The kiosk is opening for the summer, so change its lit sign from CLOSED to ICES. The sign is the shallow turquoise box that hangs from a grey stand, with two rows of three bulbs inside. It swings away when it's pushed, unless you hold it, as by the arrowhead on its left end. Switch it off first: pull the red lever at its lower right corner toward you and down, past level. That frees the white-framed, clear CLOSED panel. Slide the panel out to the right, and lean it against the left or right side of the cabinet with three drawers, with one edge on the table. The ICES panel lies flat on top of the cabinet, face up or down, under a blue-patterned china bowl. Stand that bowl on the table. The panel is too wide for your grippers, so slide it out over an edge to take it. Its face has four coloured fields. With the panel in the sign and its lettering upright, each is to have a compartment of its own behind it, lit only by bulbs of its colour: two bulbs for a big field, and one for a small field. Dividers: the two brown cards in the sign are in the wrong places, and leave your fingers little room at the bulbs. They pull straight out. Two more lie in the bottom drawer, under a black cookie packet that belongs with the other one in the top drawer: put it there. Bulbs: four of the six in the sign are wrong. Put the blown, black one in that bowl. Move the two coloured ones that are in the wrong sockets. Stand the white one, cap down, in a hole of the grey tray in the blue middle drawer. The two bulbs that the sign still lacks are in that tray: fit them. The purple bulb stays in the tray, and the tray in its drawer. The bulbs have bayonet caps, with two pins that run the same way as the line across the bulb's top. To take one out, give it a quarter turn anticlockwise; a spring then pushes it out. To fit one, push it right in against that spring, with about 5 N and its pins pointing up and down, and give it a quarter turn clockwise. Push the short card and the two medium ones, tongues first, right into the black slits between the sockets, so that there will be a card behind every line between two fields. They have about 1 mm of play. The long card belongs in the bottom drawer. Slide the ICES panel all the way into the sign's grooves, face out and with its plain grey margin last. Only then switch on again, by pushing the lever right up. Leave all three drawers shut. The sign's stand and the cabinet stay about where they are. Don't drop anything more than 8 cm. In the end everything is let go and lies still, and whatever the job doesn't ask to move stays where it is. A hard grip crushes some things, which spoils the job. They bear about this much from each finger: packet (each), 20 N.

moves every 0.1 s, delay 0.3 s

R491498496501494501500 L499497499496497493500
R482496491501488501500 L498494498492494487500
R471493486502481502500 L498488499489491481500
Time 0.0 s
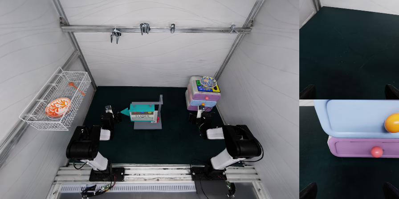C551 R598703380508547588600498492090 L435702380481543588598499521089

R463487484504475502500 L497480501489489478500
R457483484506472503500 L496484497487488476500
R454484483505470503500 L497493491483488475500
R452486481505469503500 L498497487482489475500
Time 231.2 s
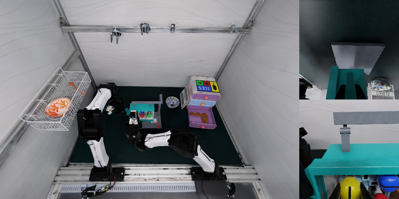C551 R481676365499502600600501501024 L465688370541591496500504600010

R501505495
R501504497
R499503498
R497501498
R496499498
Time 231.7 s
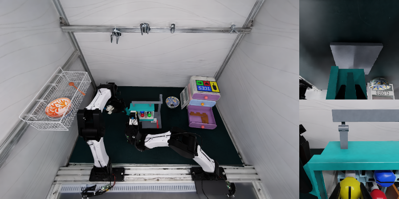C551 R482677364502503600600499498024 L465688370542591498501502600010

R496499499
R497499500
R498499500
R498499501
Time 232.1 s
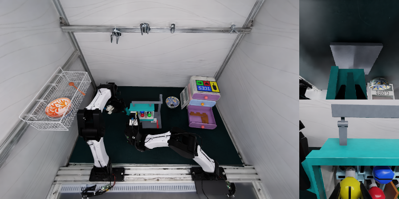C551 R482677364502503600600498498024 L465688370542591498501502600010

R498499500
hold
hold
hold
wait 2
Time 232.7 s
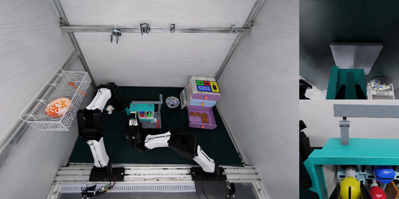C551 R481677363501503600600498499024 L465688370542591498501502600010

R499498501
R499497501501499501490
R498496501
R498495501
R499495502
R499496503501499500490
R500496504
R500496505
R501496506
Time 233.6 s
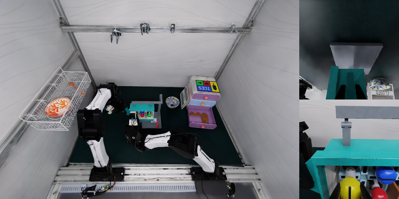C551 R481677363500503600600498501024 L465688370542591498501502600010

R502497506
R502497507
R502497508
R503497509501500501490
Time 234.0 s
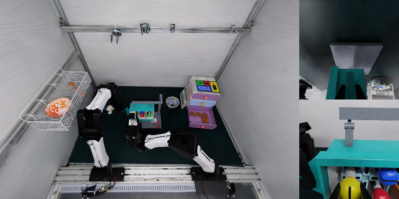C551 R480677363498503600600498502024 L465688370542591498501502600010

R504497510
R504497509
R503498507
R504498507
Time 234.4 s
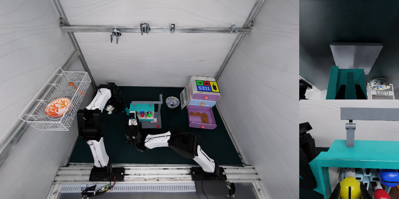C551 R480677364497503600600498503024 L465688370542591498501502600010

R504498507
R504498507
R504499507
R504499506
R504499505 L500500498
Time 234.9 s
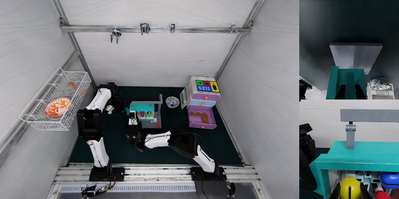C551 R480676364497502600600498503024 L465688371542591498501502600010

R504499504 L500500497
R503500504 L500500496
R503500504 L500500496
R503499504 L500500497
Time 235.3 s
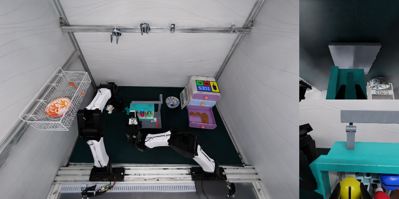C551 R480676365496502600600498504024 L465688371542591499502500600010

R503500503 L500500496
R503500503 L500500496
R502500503 L500500496
R502500503 L500500497
R502500503 L500500497
R502500503 L500500497
R502500503 L500500497
R502500503 L500500497
R502500503 L500500497
R502500503 L500500497
R502500503 L500500497
R502500503 L500500497
R501501498 L500500497
R501503494499502500490 L500500497
R502504491 L500500497
R502505488499504499490 L500500497
R503506486499504499490 L500500497
R503507484498505498490
R503507486498505498490
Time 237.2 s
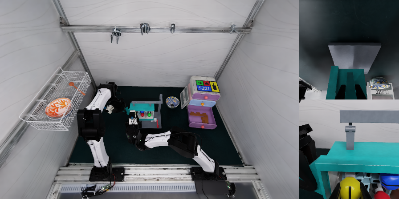C551 R480676365497502600600499503024 L465688371541591499501501600010

R503507489499504497490 L500500502
R501505492499502497490 L500500504
R499504494499500496490 L500500506504501500490
R499504495499500496490 L500500507504501500490
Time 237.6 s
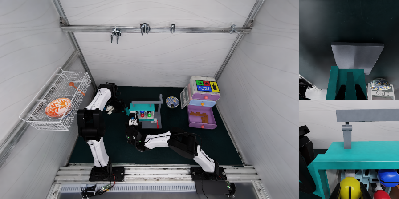C551 R481676364499502600600501501024 L465688369541591496500504600010

R498505494499500495490 L500500507504501500490
R498505493499500495490 L500500507504501500490
R498505493499500496490 L500500507504501500490
R498505492499500496490 L500500507504501500490
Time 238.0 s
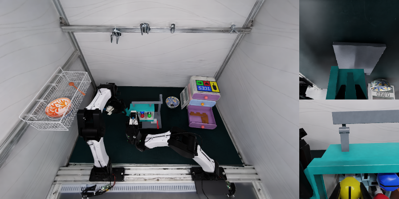C551 R481676364499502600600502501024 L465688369541591495500506600010

R498505492499500496490 L500500507504501500490
R498505492499500496490 L500500506503501500490
R499505492499501496490 L500500505
R499505492499501497490 L500500504
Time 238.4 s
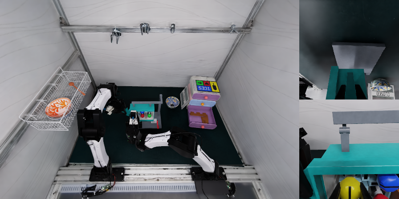C551 R481676365499502600600501501024 L465688369541591496500505600010

R499505492499501497490 L500500504
R499505493499501497490 L500500504
R500504495499501497490 L500500504
R500504495499501497490 L500500504
R500504497 L500500503
R498501499
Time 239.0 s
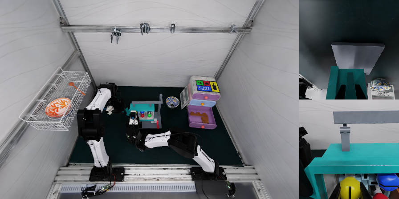C551 R481676364499502600600501501024 L465688370541591496500504600010

R494499500500496502490
R493498500500496503490
R494498500500496503490
R494498500500497502490
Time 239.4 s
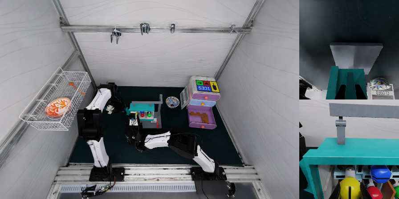C551 R483678364504503600600496496024 L465688370541591498501502600010

R496498500500497502490
R497498500
R498498500
R500498500
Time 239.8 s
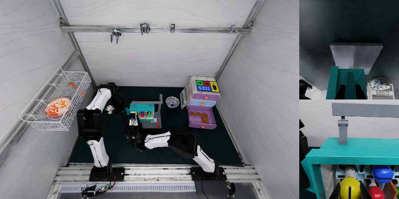C551 R482678364502503600600497498024 L465688371541591498501502600010

R501498500
R501498500
R501498500
R501496500
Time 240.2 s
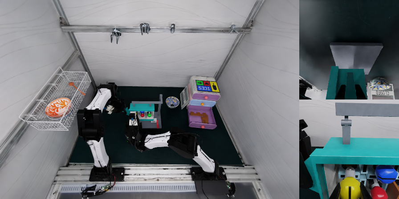C551 R481678364500503600600497500024 L465688371541591498501502600010

R500495500501500501490
R500494500
R500493500502500500490
R500493501
R500494501
R500495502
R500496503
R500497504
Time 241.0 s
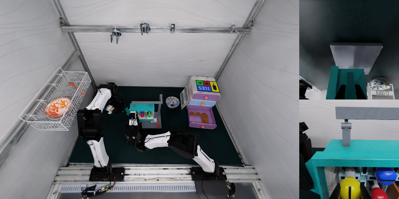C551 R481677364500502600600498500024 L465688371541591498501502600010

R501497505
R501497506501499501490
R501497507
R502497507
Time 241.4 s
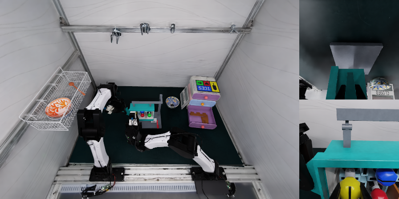C551 R481677364500502600600498500024 L465688371541591498501502600010

R503498508
R504498507
R503499506
R503499506
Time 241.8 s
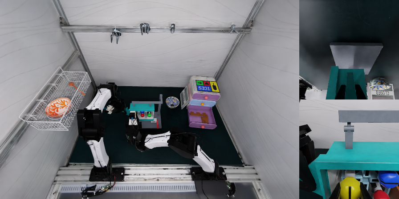C551 R480676364498502600600499502024 L465688371541591498501502600010

R503499506
R503499506
R503499506
R503498506
R503499506
R503499505
R503499505
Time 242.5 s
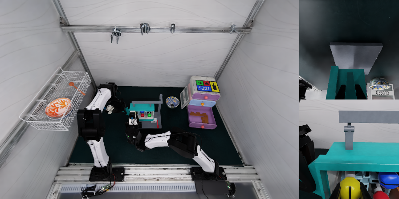C551 R480676364498502600600498502024 L465688371541591498501502600010

R503499504 L500500498
R503499503 L500500497
R503499503 L500500497
R503499503 L500500497
